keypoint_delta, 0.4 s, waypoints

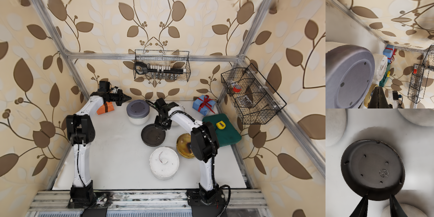R -1 747 493, -22 96 15, 95 24 -18, 32. L -221 674 694, 79 44 42, 39 -90 21, 0. Camera 863, 2 75 66, 100 -2 0

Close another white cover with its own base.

R495531477563521485539497446 L501503500499501500499501500
